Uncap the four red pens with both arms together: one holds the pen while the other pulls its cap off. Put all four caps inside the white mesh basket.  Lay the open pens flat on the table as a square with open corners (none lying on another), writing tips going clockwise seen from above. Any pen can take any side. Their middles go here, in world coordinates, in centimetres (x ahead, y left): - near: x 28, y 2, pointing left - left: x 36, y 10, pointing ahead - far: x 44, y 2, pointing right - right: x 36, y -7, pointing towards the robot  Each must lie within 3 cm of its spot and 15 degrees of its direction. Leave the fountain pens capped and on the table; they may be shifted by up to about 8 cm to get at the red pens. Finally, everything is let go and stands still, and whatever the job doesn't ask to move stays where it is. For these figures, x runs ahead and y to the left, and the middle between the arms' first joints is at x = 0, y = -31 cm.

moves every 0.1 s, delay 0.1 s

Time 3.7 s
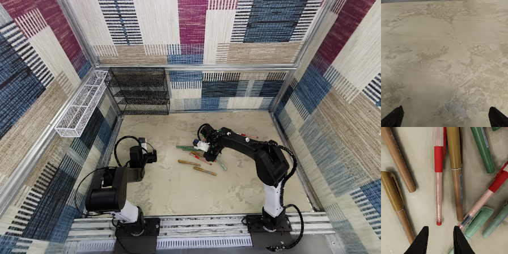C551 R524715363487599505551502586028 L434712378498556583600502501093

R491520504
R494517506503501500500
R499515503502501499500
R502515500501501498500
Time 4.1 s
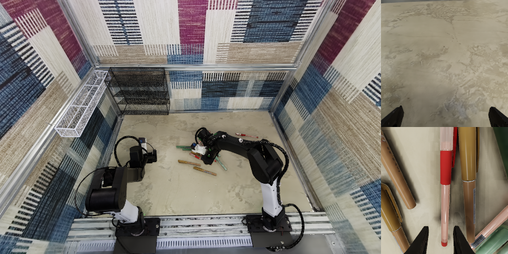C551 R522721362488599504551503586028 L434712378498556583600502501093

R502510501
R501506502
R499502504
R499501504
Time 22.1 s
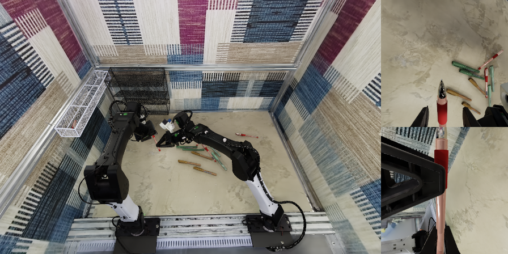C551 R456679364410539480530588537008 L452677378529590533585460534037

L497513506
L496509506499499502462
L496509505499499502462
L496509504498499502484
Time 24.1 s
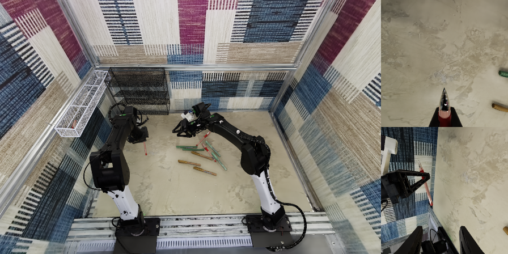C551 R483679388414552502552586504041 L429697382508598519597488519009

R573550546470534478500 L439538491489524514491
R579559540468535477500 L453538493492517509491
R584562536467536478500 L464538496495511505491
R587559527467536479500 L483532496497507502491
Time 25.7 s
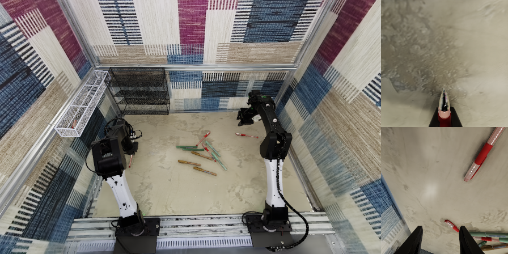C551 R583698417475593526500527404041 L410724377499600502600501501009

R565550475479524492500 L502496498
R542554468478516494500 L501496500
R524556461476511497500 L501496501
R513546464479507498500 L500496502
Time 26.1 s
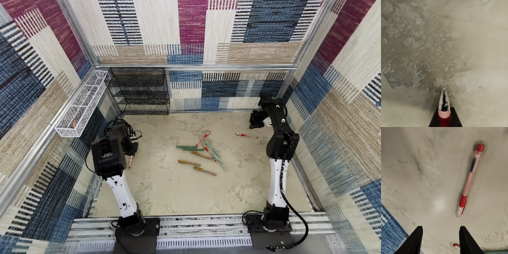C551 R598707413483597519484517403041 L410724376501600500600499501009

R509530472484505498500 L500496502
R508520478488504497500 L500496502
R508518478488504497500 L499496502
R508518477487504497500 L499497502
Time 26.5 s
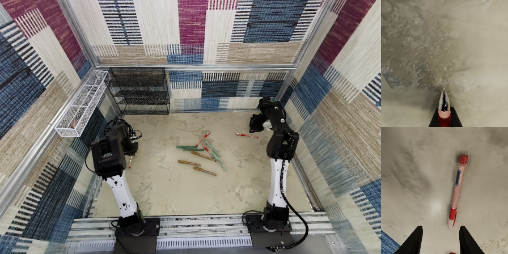C551 R598710412483597517483514402041 L411723376501600501600499501009

R508516477487504497500 L499498501
R506515478488503498500
R505514481490502499500
R503513485492501500500
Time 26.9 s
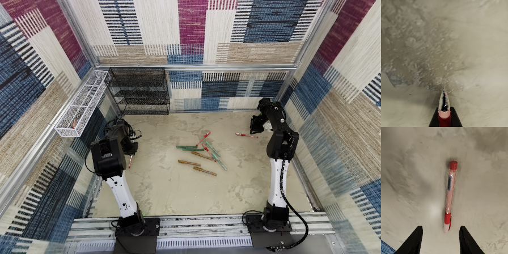C551 R599712409485598511481508402041 L411723376501600501600499501009

R502509491495501500500
R501505496
R500504499
R499503500
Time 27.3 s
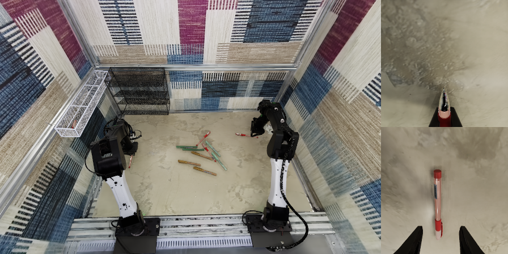C551 R600713406486599507480504402041 L410723376501600501600499501009

R500502501
hold
hold
hold
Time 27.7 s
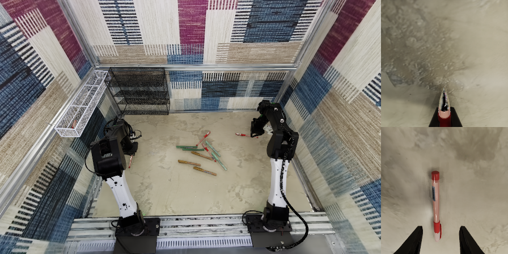C551 R600714406486599507480504402041 L410723376501600501600499501009

R503506507502501500491 L500497502502500501514
R506512513505502499491 L500494502502500501507
R506517513505503499494 L499490503503500502529
R506518511504502499500 L499487504504500502521
R504515510503502499500 L499483505505500502512
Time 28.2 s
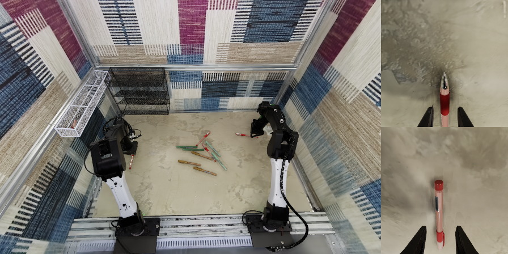C551 R601719407486599508478505403032 L410720377500600504600500501039

R503513509503501500500 L499479505506500502500
R501513503501501500500 L506474496499492498500
R500514498499500500500 L514471486492484492500
R500512498 L523456497496474488500
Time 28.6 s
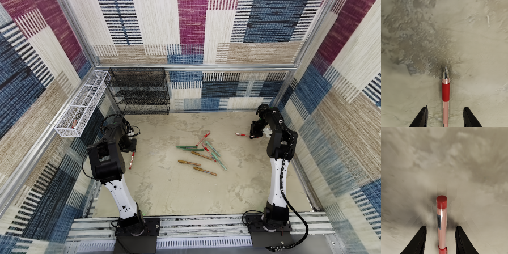C551 R601723408486599508477505403032 L411713376500600507600500506039

R500512499499500500500 L529443512504467487500
R500514499 L536435518510463485500
R500517498498500500500 L542431518513461484500
R500517498498500500467 L547432513512461480500
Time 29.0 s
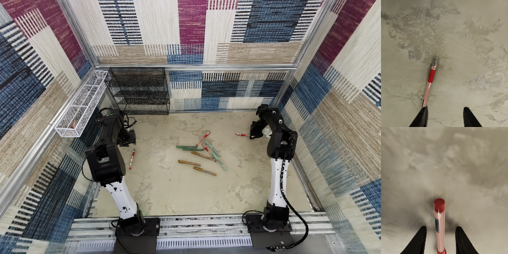C551 R601723408486599508477505403032 L417694381507598517592487537039

R500517498498500500467 L547434511511461477500
R501516502500500500487 L547435506510462474500
R501514503500500499493 L547435503509463472500
R500493498500500500492 L548432498508467471500
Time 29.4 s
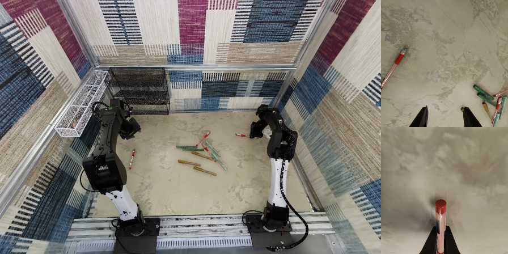C551 R601724407485599506477503403008 L430673383518592535568463563039

R500471493500500500492 L548430496508470470500
R506453507507498495492 L542436493507476473500
R513436523516497491492 L537444491506482476500
R501430551529491485492 L528459494504489483500
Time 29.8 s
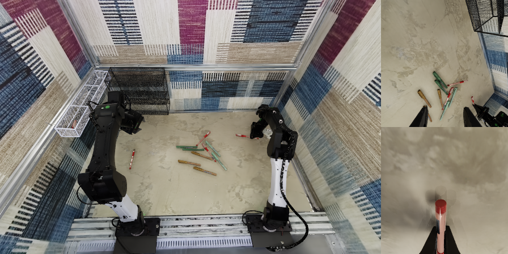C551 R602720407487599507478504403008 L441652380528582550539443572039

R485434566536484480492 L521470497504494488500
R465440572540480477492 L514484501502498493500
R445443576542477476492 L510492503501499495500
R435442571543478476492 L508494504501500497500
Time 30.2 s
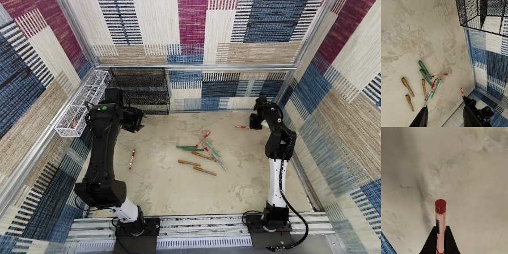C551 R595712423502595532497532405008 L445646378532579553530439573039

R435438568544481477492 L508494505
R436432561545485479492 L508494505
R434425557547487481492 L507494505502502498500
R430418547547489484492 L506496505
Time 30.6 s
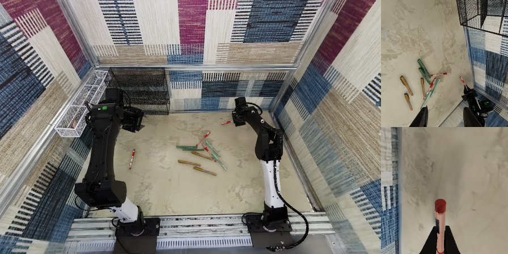C551 R573711436509581558525555420008 L446645378533578554529438573039

R426412540547490487492 L503500505
R425402530548492490492 L502502504
R425395522548494493492 L501503504
R427391511548497496492 L500503504
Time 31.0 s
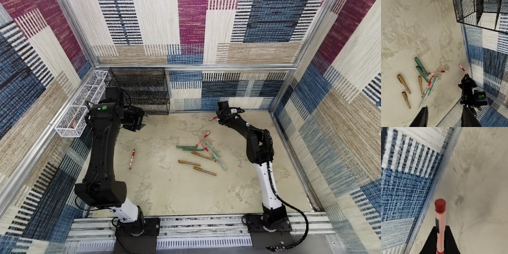C551 R549704443509558581543571444008 L447644378534577554529437572039

R428387503547498499492 L499503504
R430388492546500502492 L499502503
R433390483544502505493 L499500502
R437396473542503509493 L499498501
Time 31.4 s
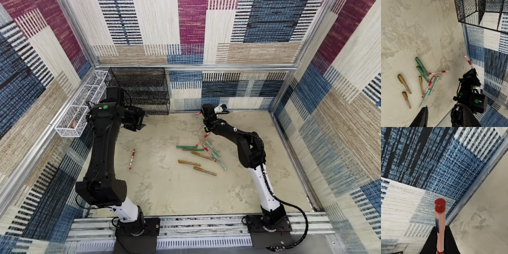C551 R524687441505529596550582472008 L447645379534578553529438573039

R440403465539504511493 L499498501
R445413456536505514493
R448423450533506516493
R451435443530507519492
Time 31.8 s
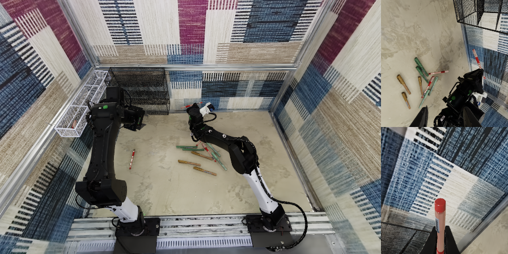C551 R503668430504500600543590499008 L447644379534577554529437572039

R454444438527507521493
R459449431523507525492
R464451426521506528492
R468458423517505530492
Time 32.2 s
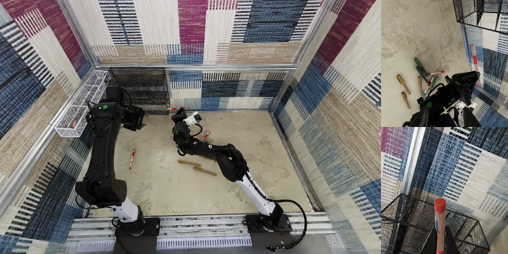C551 R485662411510482598530594514008 L447644379534577554529437572039

R469467421514503530492
R473479428509501526492
R475487434506499523492
R483489451504498517492
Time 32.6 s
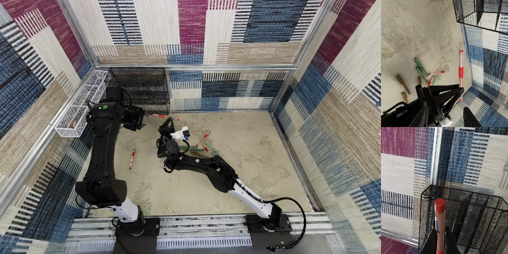C551 R471660388514476596508597523008 L447644379534577554529437572039

R489488465504498512492
R496486481503498508492
R500484489503499506492
R501485494503499505492
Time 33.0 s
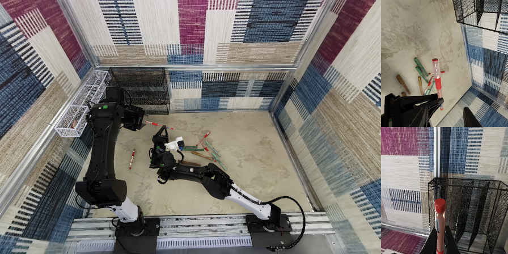C551 R467661380514477596501597523008 L447644379534577554529437572039

R501484495503499504492
R501484496504499504492
R501484496504499504492
R501485496503499503492
